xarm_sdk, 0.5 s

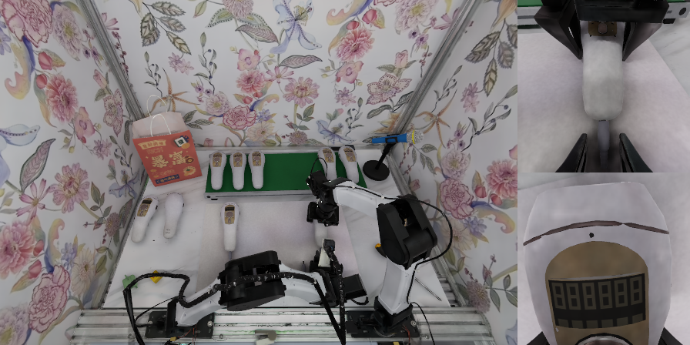R 335 -165 26, 10 -3 -99, -18 -98 1, 63. L 208 -154 21, 88 -11 -47, -12 -99 2, 29. Camera -136 62 875, 64 1 -76, 0 -100 -1
right.set_servo_cartesian([334.7, -165.4, 25.6, 179.4, -6.0, -10.1])
right.set_gripper_position(571)
left.set_servo_cartesian([208.1, -154.3, 21.0, 177.6, -61.9, -4.6])
left.set_gripper_position(266)

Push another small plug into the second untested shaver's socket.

right.set_servo_cartesian([343.3, -166.5, 32.8, 180.8, -7.8, -6.6])
right.set_gripper_position(307)
left.set_servo_cartesian([193.0, -150.7, 45.1, 179.8, -60.8, -6.9])
left.set_gripper_position(274)
